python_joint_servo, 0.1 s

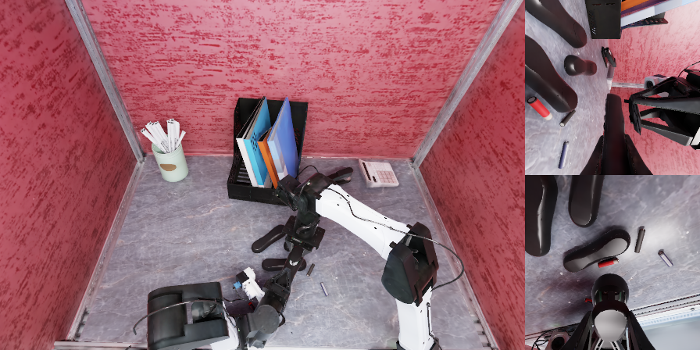R joints 41 117 107 -84 -11 68, 263 -34 138, -17 8 -98, -46 -89 1, 33. L joints -76 103 18 73 -47 -99, 204 2 109, 87 -47 -13, 12 -6 99, 20. Camera -111 81 910, 65 -1 -76, -1 -100 1
right.servo_j([0.719, 2.045, 1.865, -1.460, -0.189, 1.194])
right.gripper.move(0.033)
left.servo_j([-1.328, 1.798, 0.313, 1.281, -0.827, -1.730])
left.gripper.move(0.020)

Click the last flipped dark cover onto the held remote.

right.servo_j([0.722, 2.055, 1.842, -1.436, -0.193, 1.179])
right.gripper.move(0.027)
left.gripper.move(0.000)
